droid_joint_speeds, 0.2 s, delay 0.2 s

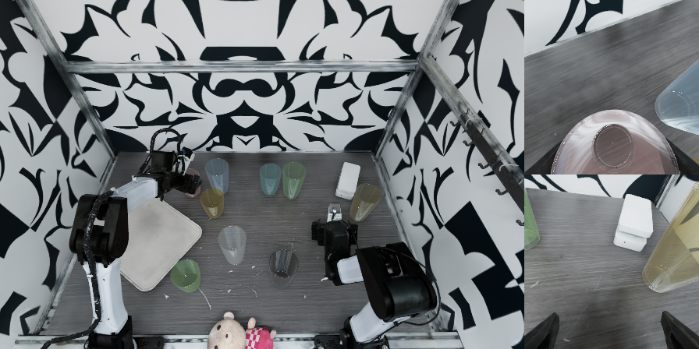R joints 9 93 19 45 21 -2, 364 -311 66, 86 -23 -46, -15 -97 20, 90. L joints -8 122 86 -9 13 13, 549 202 77, 63 -29 -72, -42 -91 0, 82. Camera -110 -50 919, 63 -2 -78, -1 -100 1

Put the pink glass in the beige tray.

[0.00, 0.00, 0.00, 0.00, 0.00, 0.00, 0.00, 0.19, -0.85, -0.99, 0.26, -0.39, -0.43, 0.34]
